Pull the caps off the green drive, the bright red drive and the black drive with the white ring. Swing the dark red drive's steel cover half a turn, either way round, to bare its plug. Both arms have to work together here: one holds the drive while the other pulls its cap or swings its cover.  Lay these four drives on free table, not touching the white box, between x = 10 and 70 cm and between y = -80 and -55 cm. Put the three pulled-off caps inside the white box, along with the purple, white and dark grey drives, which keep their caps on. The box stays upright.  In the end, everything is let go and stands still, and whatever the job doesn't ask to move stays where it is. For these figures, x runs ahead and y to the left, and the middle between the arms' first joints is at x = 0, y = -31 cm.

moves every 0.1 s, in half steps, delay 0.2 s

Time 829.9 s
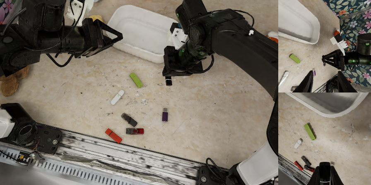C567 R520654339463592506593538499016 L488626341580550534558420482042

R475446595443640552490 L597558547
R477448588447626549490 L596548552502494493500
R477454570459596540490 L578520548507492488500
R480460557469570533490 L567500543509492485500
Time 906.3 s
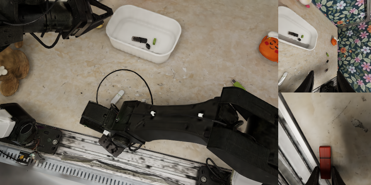C567 R479679291481598508563506578020 L483610347576549543559420488039

R506474509502502499485
R515456525501496502485
R525438541499486504490
R540416576497470513490
R543398602496454524490
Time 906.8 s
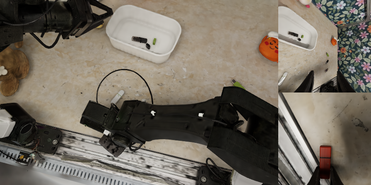C567 R479679291481598508562506578016 L483610347576549543559420488039

R543390617498442533490 L503506518
R544392615504430538490 L505512534498502501500
R546398606512422545490 L512526578501504502500
R545400602517420549490 L518534609502508501500
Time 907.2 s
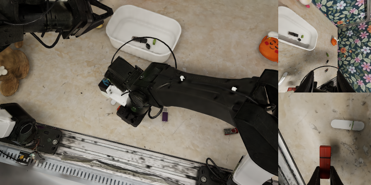C567 R491669310476597503551510586016 L483611348576550543559420488039

R544400604528420553490 L530542616506512498500
R540400607537422555490 L540540607508518498500
R540410605547424552490 L556536550511520495500
R541414603552428551490 L567532503513520495500
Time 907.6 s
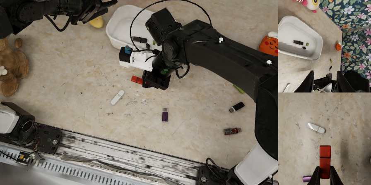C567 R503657330457590502522508597016 L485620365573554541562422493039

R534418590555436546490 L572534436513516493500
R525420580556444541490 L579552391507514496500
R510432553546456534490 L572562386501506498500
R501440535536466528490 L565546409503500495500
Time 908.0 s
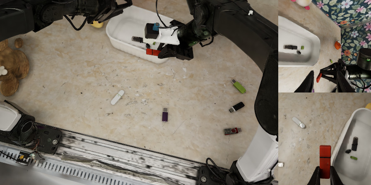C567 R514649348440580508495486599016 L496626364578551535559421484039

R492452517522478521490 L553530466506492492500
R488458509515486517490 L544528503505488495500
R489462505508492514490 L533530523503488497500
R491464504506494515490 L524532523501490502500
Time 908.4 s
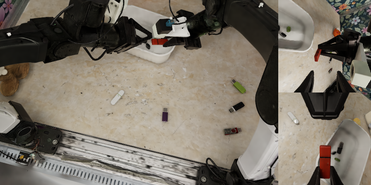C567 R517645353433574510482471594016 L507633348581551529557420480039

R491464504504496514490 L517518516502494499500
R491466506504498514490 L517508510
R493470504503498510490 L513500509
R496482499500500506490 L510500506
